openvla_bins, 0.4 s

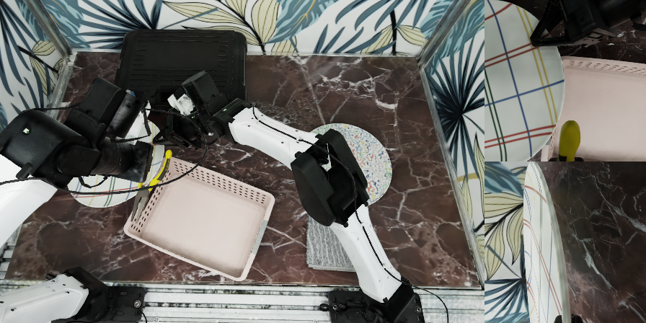R -203 -50 786, -87 29 41, 49 34 80, 4. L -195 -2 616, 9 6 99, 97 22 -10, 11. Camera 800, 0 -44 -90

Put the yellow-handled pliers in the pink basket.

125 144 159 134 136 144 0 128 128 128 128 128 128 0
